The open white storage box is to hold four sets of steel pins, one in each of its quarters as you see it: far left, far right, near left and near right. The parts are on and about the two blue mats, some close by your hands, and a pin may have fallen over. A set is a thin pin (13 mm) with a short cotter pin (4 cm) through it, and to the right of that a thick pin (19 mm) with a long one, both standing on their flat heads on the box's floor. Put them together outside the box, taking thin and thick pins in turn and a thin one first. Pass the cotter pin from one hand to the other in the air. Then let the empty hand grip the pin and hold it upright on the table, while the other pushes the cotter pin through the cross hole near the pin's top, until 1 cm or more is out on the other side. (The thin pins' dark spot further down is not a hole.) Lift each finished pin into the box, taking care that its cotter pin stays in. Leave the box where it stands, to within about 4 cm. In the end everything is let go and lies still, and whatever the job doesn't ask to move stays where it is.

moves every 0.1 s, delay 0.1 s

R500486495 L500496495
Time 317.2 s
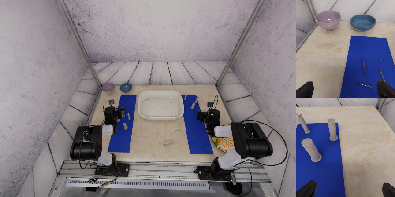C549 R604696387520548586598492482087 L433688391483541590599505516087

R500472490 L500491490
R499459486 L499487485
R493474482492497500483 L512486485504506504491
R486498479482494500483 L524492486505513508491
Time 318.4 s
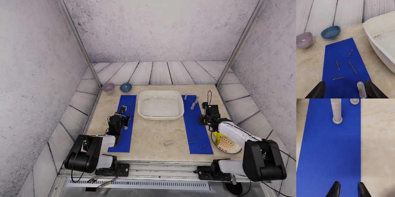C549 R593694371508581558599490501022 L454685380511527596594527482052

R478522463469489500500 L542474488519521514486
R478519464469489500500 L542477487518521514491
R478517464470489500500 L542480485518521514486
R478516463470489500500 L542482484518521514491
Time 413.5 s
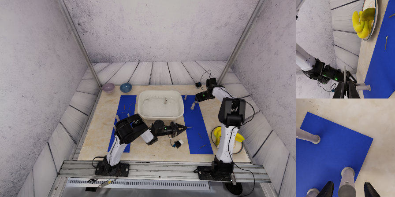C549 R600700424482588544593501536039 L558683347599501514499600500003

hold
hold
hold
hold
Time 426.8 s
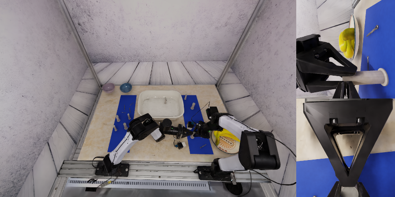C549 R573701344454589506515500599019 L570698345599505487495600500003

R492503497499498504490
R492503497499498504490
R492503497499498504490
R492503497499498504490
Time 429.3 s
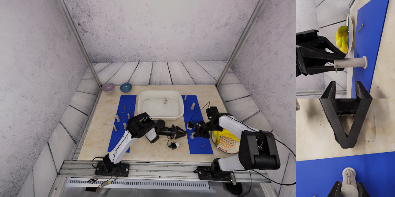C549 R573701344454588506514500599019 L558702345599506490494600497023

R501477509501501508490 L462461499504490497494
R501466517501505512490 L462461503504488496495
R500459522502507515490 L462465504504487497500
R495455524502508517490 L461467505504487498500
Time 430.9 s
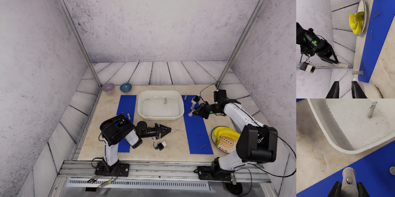C549 R572675375440571536552502585019 L532682344599504513496600499016

R484467550506520506490
R485469548506519504490
R484471550507520504490
R484472552507521503490
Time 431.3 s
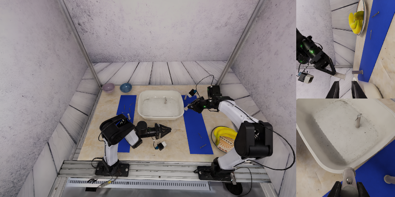C549 R567673385444570544565504576019 L532683344599504514496600499016

R485473549508520503490
R483475551509521503490
R482477552509522502490
R483477550510520502490
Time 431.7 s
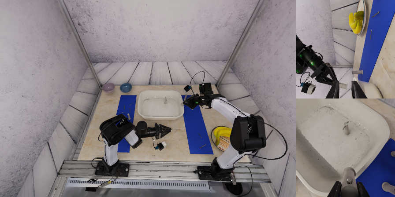C549 R561675395453572551576504565019 L532683344599504514496600499016

R482480551510520502490
R483483550509521502490
R483483549509521502490
R482488547507520501490
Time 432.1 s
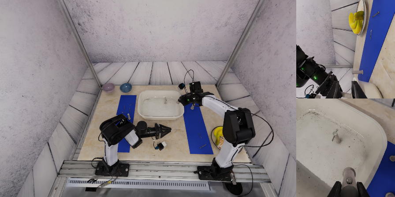C549 R555680406464575556585503552019 L532683344599504514496600499016

R483492544506520500490
R485492541505518500490
R488497534501517500490
R492499527498515499490
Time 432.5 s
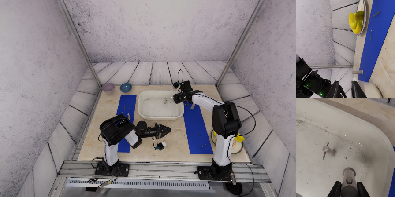C549 R549687415475578558592501540019 L532683344599504514496600499016

R494499522497513499490
R496495517498511499490
R497494512498509499490
R497491511499507499490
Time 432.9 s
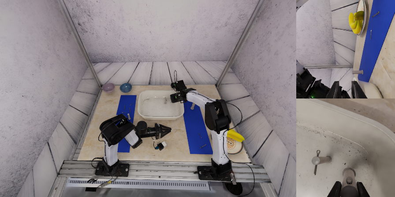C549 R547694419482583552595501531019 L532683344599504514496600499016

R497490511499506500490
R498489510500505500490
R497489509500505500490
R497489509500504499490
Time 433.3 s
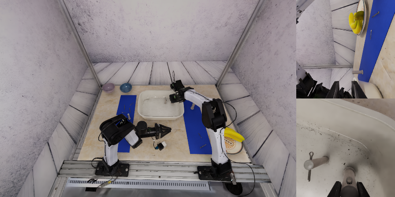C549 R547698420486587547596501528019 L532683344599504514496600499016

R497489510500504499490
R497488510501504500490
R497486508502504500490
R497483508504503500490
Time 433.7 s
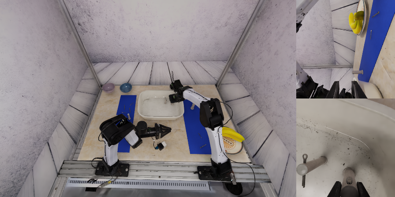C549 R547700420487589543596501526019 L532683344599504514496600499016

R498483508504503500490
R497483508504503501490
R497483508504503501490
R497485508505502501490
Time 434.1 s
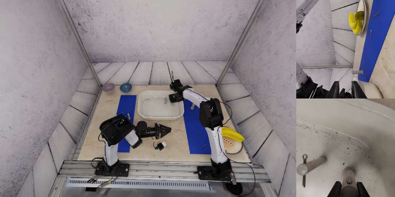C549 R547699420488590543597501525019 L532683344599504514496600499016

R498489506504502500490
R499493504
R500493504
R500494504
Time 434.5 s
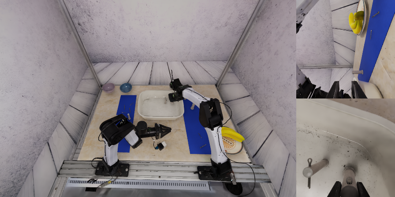C549 R547697421489589545597500524019 L532683344599504514496600499016

R500496502
R500497502
R500497501
R500497501
R500497501
R500497501
R500497501
R500498501
R500498501
R500498501
hold
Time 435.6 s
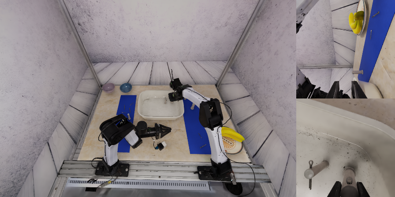C549 R546697422489588546597500523019 L532683344599504514496600499016

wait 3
R500503500
R500507500
R500510500
R501514498
R501516496
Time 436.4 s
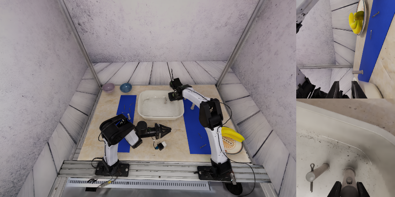C549 R546696423489587548597500523019 L532683344599504514496600499016

R502518495
R502515495
R502515496
R501514495497499500515
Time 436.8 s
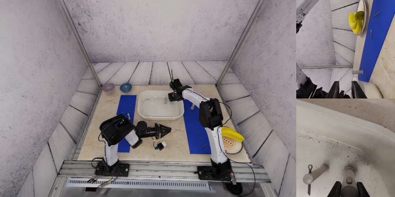C549 R546698423488587548597500523019 L532683344599504514496600499016

R501513495497499500515
R501513494497499499512
R501516491495499499500
R502516489494499499500
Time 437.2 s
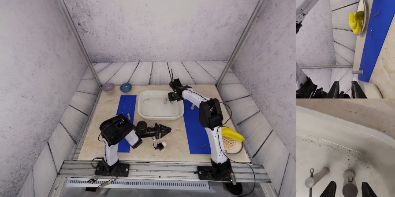C549 R546697425488585550597500523033 L532683344599504514496600499016

R502514491495499499500
R502502493496499499500
R501492494497499499500
R500475496
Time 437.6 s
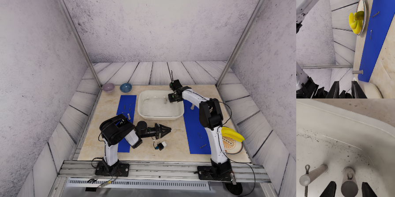C549 R546700423489587548597500523033 L532683344599504514496600499016

R499459499
R506457489498499500500
R515468474495499499500
R523480459491498497500
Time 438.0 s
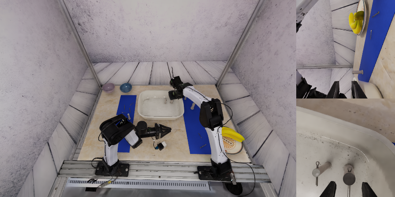C549 R546691422489587547597500523033 L532683344599504514496600499016

R519488467493499498500
R520491469493499498494
R520493467492498498494
R524493459490497498500
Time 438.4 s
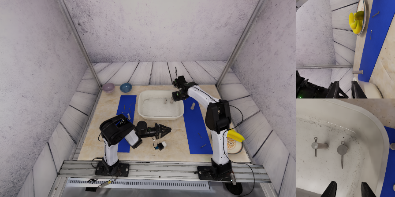C549 R552687414490590543597499524031 L532683344599504514496600499016

R518491470493498499500
R518491469494498499500
R519494467493498498500
R523498458490497498500
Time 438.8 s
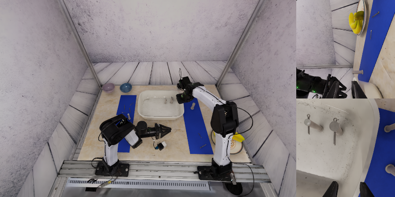C549 R559685403492593535597499525028 L532683344599504514496600499016

R518496469492498498500
R518498468492498499494
R518502465492497498494
R522506456489497498500
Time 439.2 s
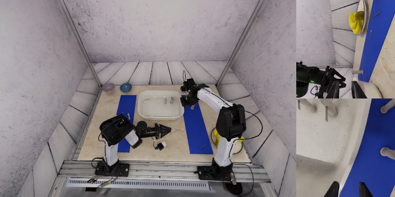C549 R565684394493595529597499526024 L532683344599504514496600499016

R524508456489497498500
R523510458490497498500
R522514457490497498500
R514510469492497499500
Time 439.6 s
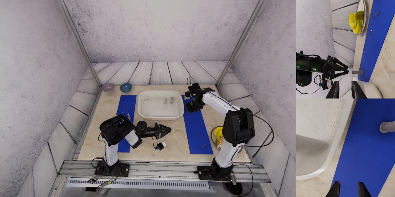C549 R573688381496598520596499527022 L532683344599504514496600499016

R513512471493497499500
R513514470493497499500
R516520463492497499500
R512513474494498500500
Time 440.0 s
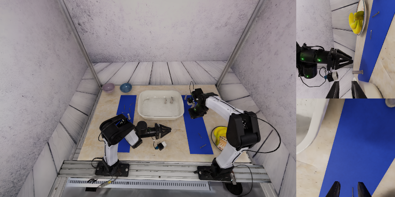C549 R578693371497599512596499528022 L532683344599504514496600499016

R511513476495498500500
R511516475495498500500
R513520469494498500500
R510515475495498500500
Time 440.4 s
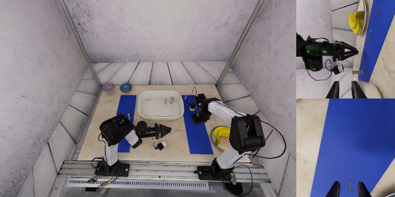C549 R582699362499600507596499529022 L532683344599504514496600499016

R507511481497498500500
R505509484498498500500
R506510483497498500500
R506509485497499500500
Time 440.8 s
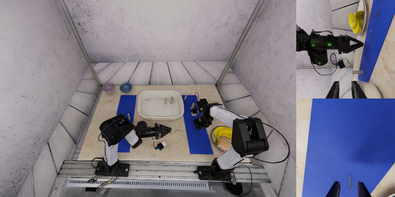C549 R585703356499600503595500530022 L532683344599504514496600499016

R506507488497499500500
R504506489
R504505490
R504505489497499500500
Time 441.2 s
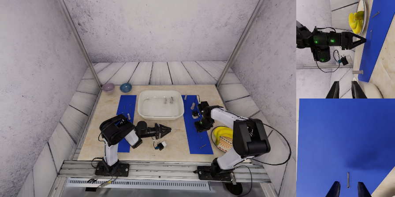C549 R587706352500600502595500530022 L532682344599504514496600499016

R504504490497499500500
R504504490497499500500
R502503491497499500500
R501501493
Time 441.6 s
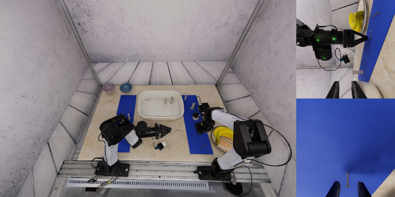C549 R588707350500600500595500530022 L532682344599504514496600499016

R501500495
R501500495
R501500495
R501500495
R501500495
R500500495
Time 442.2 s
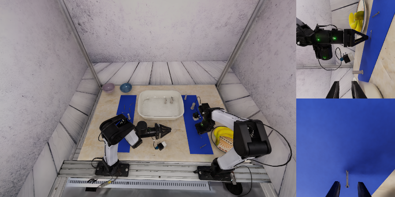C549 R588707350500600500595500531022 L532682344599504514496600499016

R500500495
R500500496
R500500497
hold
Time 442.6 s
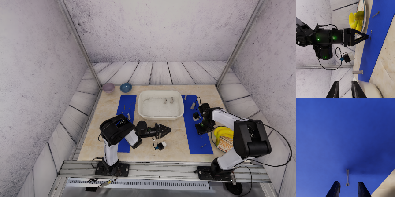C549 R588707349500600499595500531022 L532682344599504514496600499016

hold
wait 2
R499505500
R498509500
R498512500
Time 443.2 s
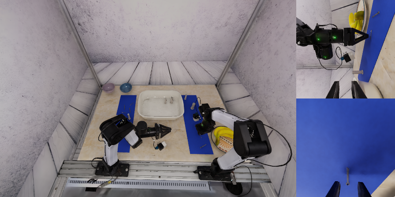C549 R588708348500600498595501531022 L532682344599504514496600499016

R498512504
R498512506
R498512506
R498512505
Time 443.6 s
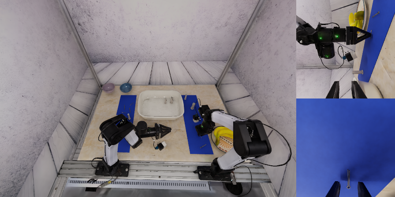C549 R588710348500600498595501531022 L532682344599504514496600499016

R498512504
R498509505501500500495
R499508505501500500495
R499506504501500500495
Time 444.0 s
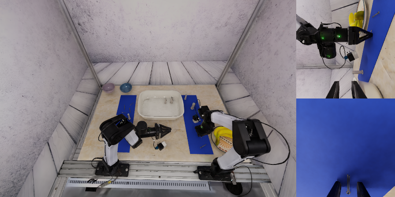C549 R588712348500600499595501531019 L532682344599504514496600499016

R499506504500500500495
R498506503500499500495
R499505504500500500495
R499504503500500500495
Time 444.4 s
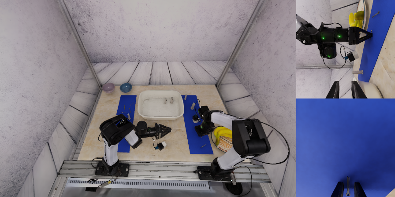C549 R588712348500600499595500531012 L532682344599504514496600499016

R499504503500500500495
R499504502500500500495
R499504502500500500495
R500504501
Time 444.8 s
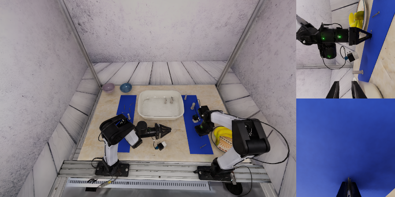C549 R588712349500600499595500531002 L532682344599504514496600499016

R500504500
R500504500
R499504500
R500497500499500500508
R500489500
R499477500
R499464501
R496463501500508500500
R492467498501517500500
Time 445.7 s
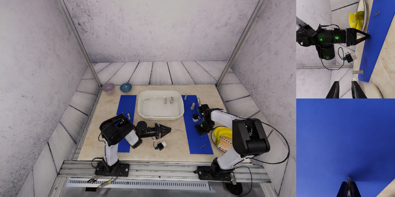C549 R588709350500600498595501531002 L532682344599504514496600499016

R489474494500524500500
R488477493499528500500
R488476496500531500500
R488475499502532500500
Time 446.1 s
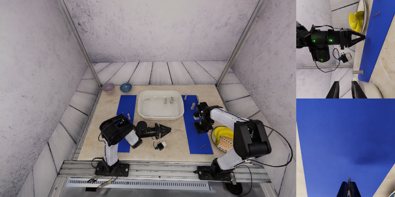C549 R585704349500600497599500513002 L532682344599504514496600499016

R488475499502533500500
R488475498502533500500
R488475499502533500500
R489475498502533500500
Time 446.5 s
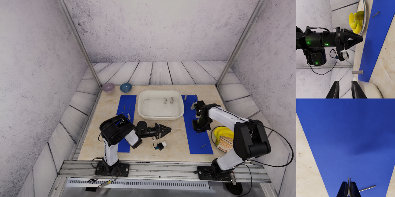C549 R581701349500600497599500484002 L532682344599504514496600499016

R489475498502533499500
R489474498502534499500
R489474498502534499500
R490475498502534499500
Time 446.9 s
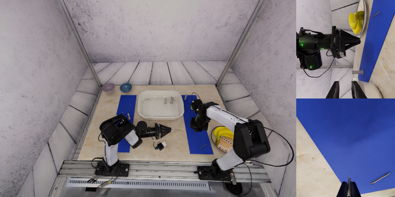C549 R577697349499600497590499457002 L532682344599504514496600499016

R491475497502533499500
R491476497502533499500
R491476497501533499500
R491476496501533499500
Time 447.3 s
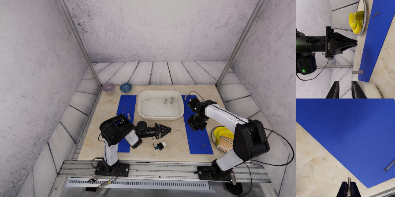C549 R573693349499600498574499432002 L532682344599504514496600499016

R491476496501533499500
R491477495500533499500
R491478495500534499500
R492479495500534498500
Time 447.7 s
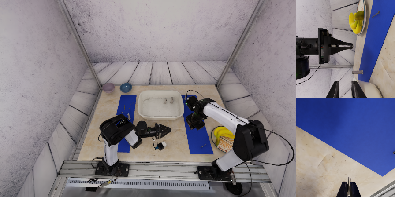C549 R569689349498600499551500414002 L532682344599504514496600499016

R493481495499531498500 L515501502
R495483494499528498500 L529501504501500499500
R497484495499524498500 L538502507
R499487494499518498500 L530508508
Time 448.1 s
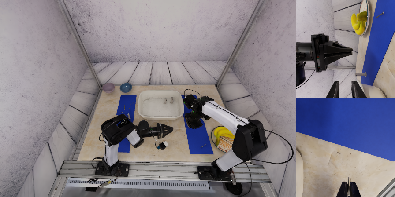C549 R565686349498600500526500404002 L537680344599502512498600501016

R501488495499512498500 L524512508497498502500
R503491495499507498500 L521512508497497502500
R504491495500504498500 L522512507497498502500
R503491496500503498500 L519512506497498502500
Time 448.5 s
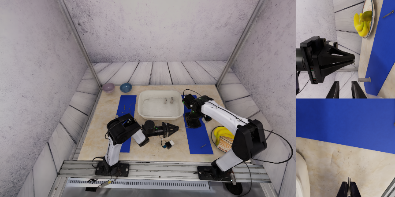C549 R564685349498600499516500401002 L545680345599500512500600502016

R503491496500502498500 L516511506497498502500
R503491497 L514512506497498502500
R503493498 L513512505497499502500
R504495498 L513511505498499502500
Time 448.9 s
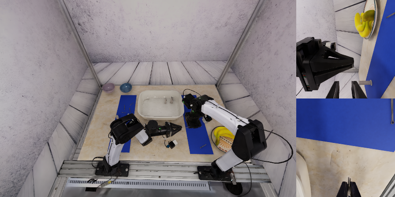C549 R564684348498600498514499401002 L549680346599499513501600502016

R503496500 L513511504498499502500
R502497501 L512511503498499503500
R501498501 L509512503498499503500
L506512503497499503500
